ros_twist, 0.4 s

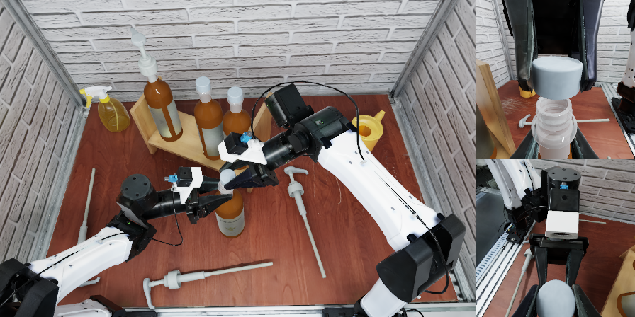R 256 10 314, -22 86 -46, 96 27 3, 31. L 256 22 252, 19 -98 1, -98 -19 0, 29. Camera -49 -22 892, 52 2 -86, -2 -100 -3

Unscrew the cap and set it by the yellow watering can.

right_twist: {linear: {x: 0.006, y: -0.013, z: 0.030}, angular: {x: 0.00, y: -0.01, z: 0.00}}
right_gripper: {position: 0.000}
left_twist: {linear: {x: 0.000, y: 0.000, z: 0.000}, angular: {x: 0.00, y: 0.00, z: 0.00}}
left_gripper: {position: 0.000}
